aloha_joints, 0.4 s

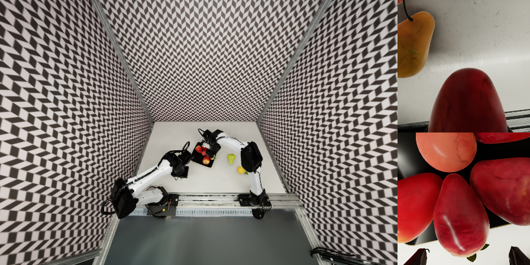R joints 39 120 99 -70 -1 -11, 307 -47 76, -2 -2 -100, 77 -64 -1, 65. L joints -44 66 50 -69 -1 -37, 136 178 110, 5 -5 -100, -12 -99 4, 51. Camera -118 59 882, 63 1 -78, 0 -100 -1
[-0.759, 1.157, 0.865, -1.199, -0.021, -0.654, 0.55, 0.686, 2.095, 1.736, -1.220, -0.018, -0.199, 0.71]

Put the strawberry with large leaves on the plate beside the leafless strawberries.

[-0.695, 1.338, 1.065, -1.187, -0.007, -0.339, 0.52, 0.597, 1.949, 1.641, -1.251, -0.017, -0.014, 0.77]
